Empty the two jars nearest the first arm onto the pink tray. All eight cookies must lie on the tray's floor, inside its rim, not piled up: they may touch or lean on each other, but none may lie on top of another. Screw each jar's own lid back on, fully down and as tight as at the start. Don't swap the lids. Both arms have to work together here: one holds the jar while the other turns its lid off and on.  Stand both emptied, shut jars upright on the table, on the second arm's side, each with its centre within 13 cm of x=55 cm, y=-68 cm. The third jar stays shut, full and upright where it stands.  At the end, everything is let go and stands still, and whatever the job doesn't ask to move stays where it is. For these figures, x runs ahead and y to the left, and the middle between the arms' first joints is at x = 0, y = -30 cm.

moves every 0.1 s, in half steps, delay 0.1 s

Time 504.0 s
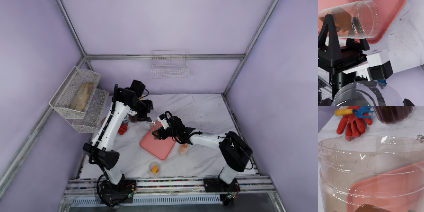C551 R496697359421555527558553562064 L493652362546587519511474596066

R479550476391546503490
R476540483394552506490
R472532488396554507490
R479524495407548506490
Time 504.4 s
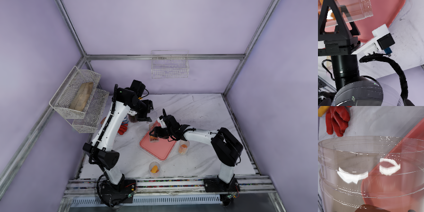C551 R491703358423562515564575516064 L493652362546587519511474596066

R485518499418540504490
R493514502426532500490
R497512509429528497490
R506512513432526496490
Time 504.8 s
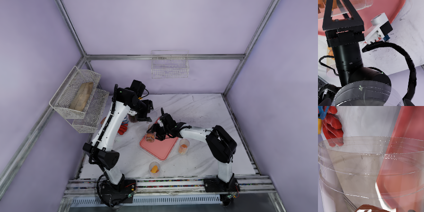C551 R487704359422562507559577475064 L493652362546587519511474596066

R516514516430526493490
R538516511437524493490
R551516507442522491490
R563516501450520491490
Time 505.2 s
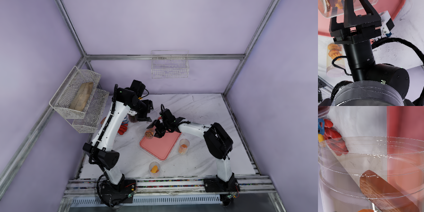C551 R487703363421562501552567448064 L493652362546587519511474596066

R566512499456516491490
R565506497464514494490
R568502494466514495490
R569498490468514495490
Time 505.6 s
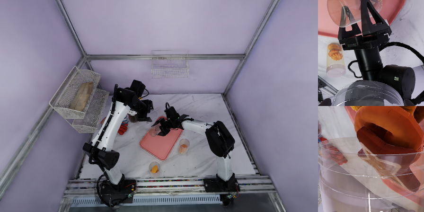C551 R495705367422563499547556432064 L493652362546587519511474596066

R570492488470514496490
R570490488470514496490
R570492488470512494490
R570494488468512493490
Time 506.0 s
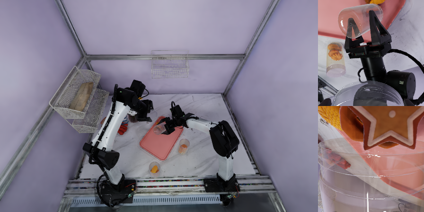C551 R504704369422563499540548422064 L493652362546587519511474596066

R570498486468512495490
R571496484468514495490
R570494482468512495490
R557466471484500497490
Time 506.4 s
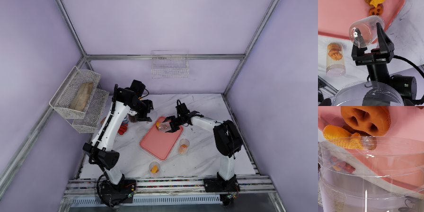C551 R513703372423563499534540415064 L493652362546587519511474596066

R546442459501486498490
R526424456528470503490
R512418460551462507490
R499432472575458511490
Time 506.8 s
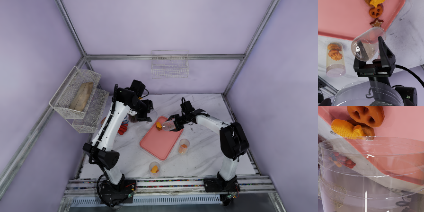C551 R518695371422563500536546419064 L493652362546587519511474596066

R492452480591460512490
R486472493609462510490
R480476510623468506490
R476470526635476500490
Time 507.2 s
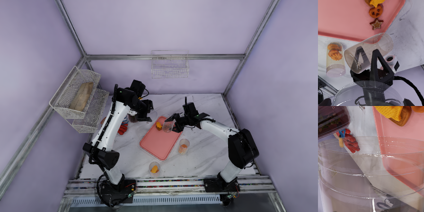C551 R516688367417555510545576453064 L493652362546587519511474596066

R476462534644482494490
R478456539647490485490
R481454544649496477490
R482452545648502469490
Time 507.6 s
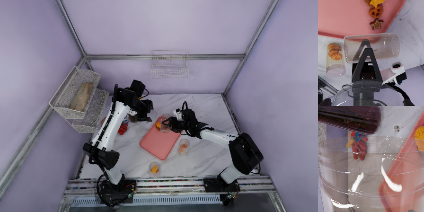C551 R511687369416544532549586512064 L493652362546587519511474596066

R487452544647508460490
R490454541642514450490
R495460540638520442490
R498474535625524437490
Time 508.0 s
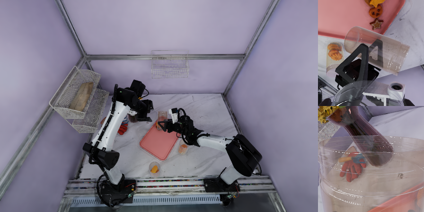C551 R506681371421526555560550562064 L493652362546587519511474596066

R504488531611528435490
R507490515601526435490
R509486503594522437490
R511486493581518443490
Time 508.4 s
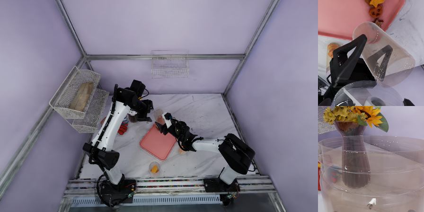C551 R502677372430511571570495571064 L493652362546587519511474596066

R510490489570514450490
R511498491552512461490
R510504495536510468490
R510510501522508478490
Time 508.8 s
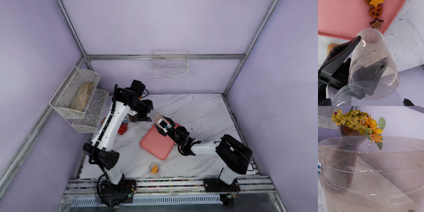C551 R502673369434500575568459560064 L493652362546587519511474596066

R509516503512508485490
R509522505505506487490
R507526504499506489490
R508528503499504489490
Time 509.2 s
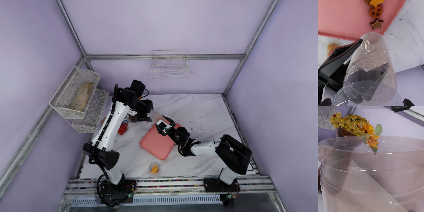C551 R502672369435497576567451556064 L493652362546587519511474596066

R507528504499504491490
R506526502499504491490
R503516503498502495490
R504506501
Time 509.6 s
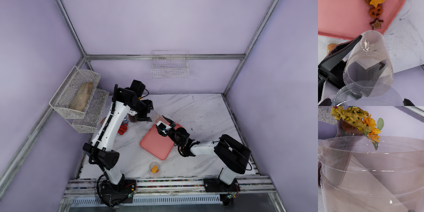C551 R503675369436499577566449555064 L493652362546587519511474596066

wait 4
L504508501
L505516504
L513536506499500497490
L516554508499500496490
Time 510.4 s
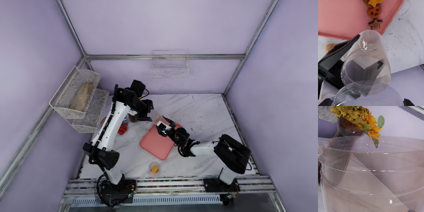C551 R503675369436500577566449555064 L493653363546587519511473596066

L520552509
R500496500 L523540512504500495490
R498496499 L525524513506500496490
R498492499 L522522510
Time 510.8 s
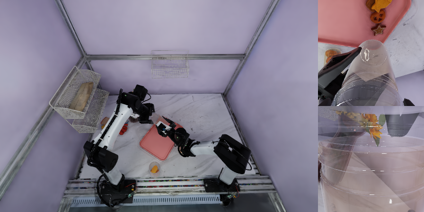C551 R503677369436502577565448555064 L495662364546587518511474596066

R498486499 L516520503
R498486499 L513516505
R498486499 L508508503
R498486499 L506506500
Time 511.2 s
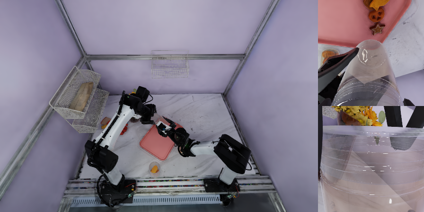C551 R503677370437502577566449555064 L497664365546587519511474596066

R498490499 L504506501
R498490499 L504506501
R498492499 L503504499
R498492499 L503504499
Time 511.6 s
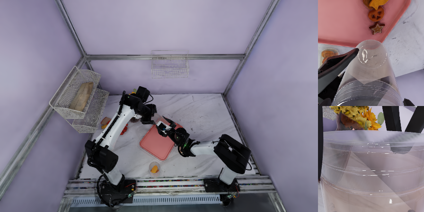C551 R503676370437501577566449555064 L498665365547586519511473596066

R498492499
R498492499
R498492499
R498492499
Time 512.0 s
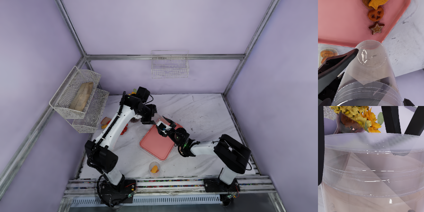C551 R503676370437501577566449555064 L498665365547586519510473596066

R498492499
R498492499
R498494499
R498494499
R498494499
R498494499
R498494499
R500494500
R498496499
R498496499
R498496499
R498496499
R499496502
R499496502 L500502500507512504490
R500496500 L500502500513524506490
L501500498531556515490
L503500499545582522490
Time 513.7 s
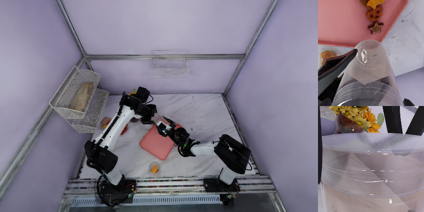C551 R503676370437501577566449555064 L498664365547586520516470594066

L503500499556606528490
L503498499563618532490
R501496503 L503496499567626534490
R501496503 L504496499569630534490
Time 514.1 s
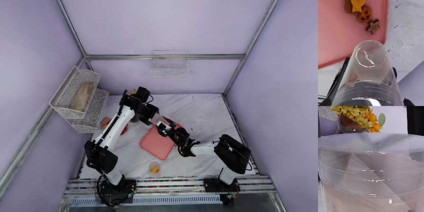C551 R503676370436501577566449555064 L498664365546586521558453567066

L504498499565624533490
R503500503 L504498499559616531490
R503502503 L504500499546590526490
R503502503 L504500499533570520490
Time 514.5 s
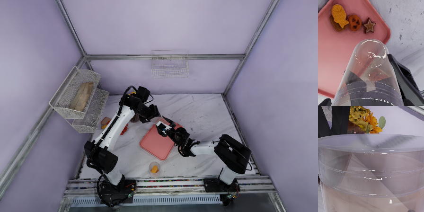C551 R503675369435500576565448555064 L498663365546586521587452511066

R504504501 L504504499519546513490
R504506501 L504506501510530508490
R502506501 L503506499504518506490
R502506501 L503506499504518506490
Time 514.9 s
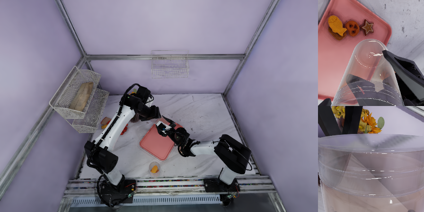C551 R503675369436500577566448555064 L498663365545586522589456492066

R502506501 L503506499504518506490
R502506501 L503506499504518506490
R500506500 L503506499504516506490
R499506497 L501506498502514505490
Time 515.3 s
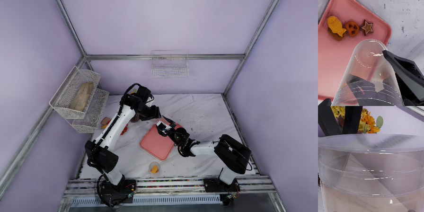C551 R503675370437500578566448554064 L499663365545586521589456490066

R497506497 L499506496502514505490
R497506497 L499506496502512505490
R495506496 L498506495502512505490
R495506496 L498504495502510505490
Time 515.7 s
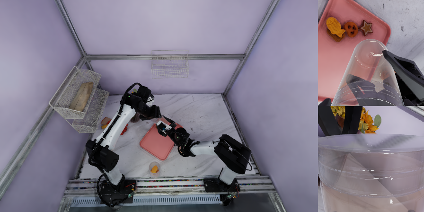C551 R504675370438500578567448553064 L499663365546586521589456488066

R496504494 L497504497503508503490
R494506494 L498504495503508503490
R494504494 L498504495501506503522
R495504496 L499504496499502502522
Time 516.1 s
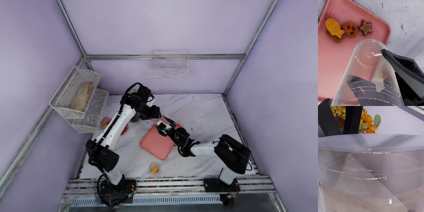C551 R503675370438500578568450554064 L499663365546587520589457483068

L500502500496492499515
R508504507504506493490 L500494513496480494500
R510504508504510493490 L500494513494476492500
R510504508504510493490 L502494513494476492500
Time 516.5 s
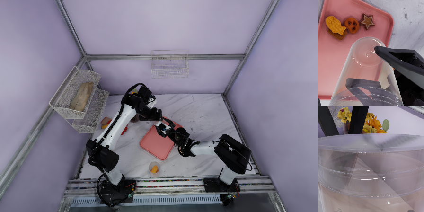C551 R501675368433500574565452559063 L499664363544588517588462473086

R512504508504510493490 L489472507494476492500
R509504510504508495490 L479448499494478492500
R506504506501504496490 L464424469494486498500
R502504501 L454412442497492503500
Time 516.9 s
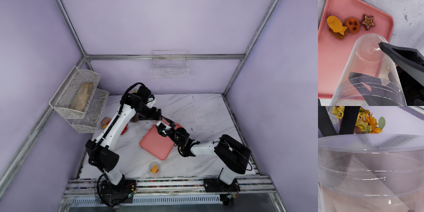C551 R503675369436500576566449556063 L497661363544588519589461475086

R516502510497502501490 L464454397492506516508
R529502521494506504490 L474496362493516527508
R568500549487512513490 L484524342493522533500
R599500568478516520490 L492538345495524534500
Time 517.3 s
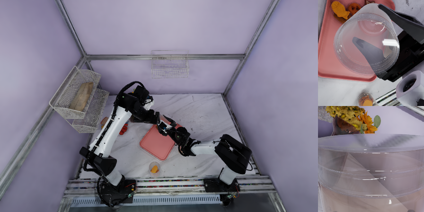C551 R505674372438499579568450553063 L494656349537592515589469468093

R620498581474520527490 L494548358495522534500
R624506581469518529490 L493554373496520535500
R619522577467514529490 L493552379498516531500
R618534576467514527490 L492546383498514529500
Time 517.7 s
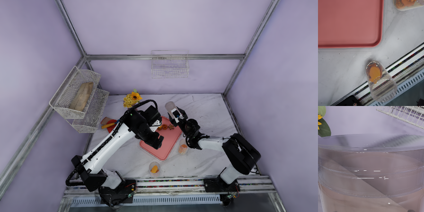C551 R527669388453497588583464543063 L496665323522598504582484445094

R616542574472514526490 L490536401500506525500
R614540573476514526490 L490530418499500521500
R614544575481516523490 L488518447501490515500
R614550580485516520490 L488510466501486511500
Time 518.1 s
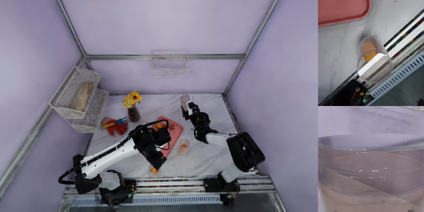C551 R551671401467500594592478532063 L497673306508600500572494431094

R614550581489518520490 L490498486503482503500
R616546580493518519490 L489496494502480501500
R617540578499520516490 L488494498502480501500
R619540577501520515490 L489492501502480501500
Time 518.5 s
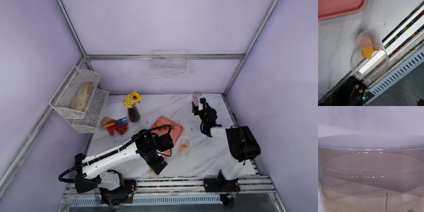C551 R574678414483503598598487518063 L497675303505600500571496430094

R621542578502522513490 L489492501503480499500
R623544578502522513490 L490492499503480499500
R623548578502522513490 L490492499502482501500
R624552576502522513490 L492496499500486500500
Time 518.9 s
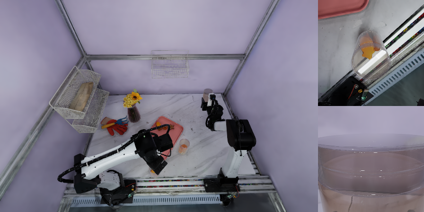C551 R596683427499501600600491501063 L496674303506600501574496432094

R615558571502520513490 L496498501499490502500
R605564564501520511490
R578564550499514510490
R560564540499512508490
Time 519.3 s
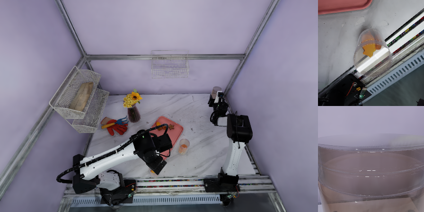C551 R616688438512498599599495488063 L495674303505600501577497436094

R540568526497508508490
R531576521497504508490
R520586511497502508490
R513590506498500506490
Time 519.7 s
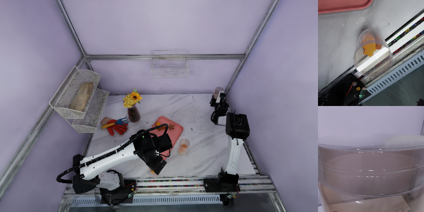C551 R623695443517498598598497483063 L495674303505600501577497437094

R506584502
R501570503
R501550503
R501538503
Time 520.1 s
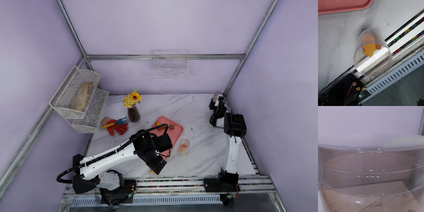C551 R624705443518499598598498482063 L495673303505600501577497437094

R501530503
R500530500
R500532500
R500536500496498505490
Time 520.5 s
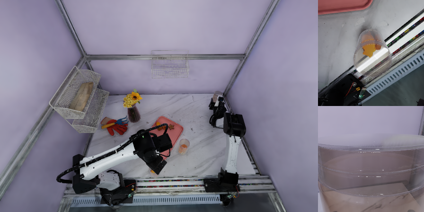C551 R624705443518497598598498482063 L495673303505600501577497437094

R500536500494498504490
R500538500494498504490
R500534500494498504490
R500524500
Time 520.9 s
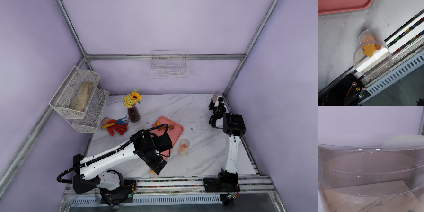C551 R624708443518498598598499482063 L496673303505600501577497436094

R500508500
hold
R499496502
hold
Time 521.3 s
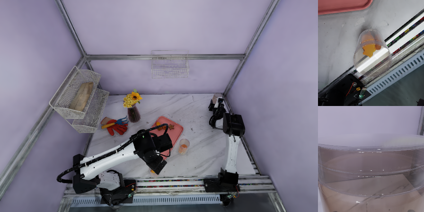C551 R624710443518499598598500482063 L496673303505600501577497436094

hold
hold
hold
R500500500500500500532 L500510500
R500500500500500500532 L503522499
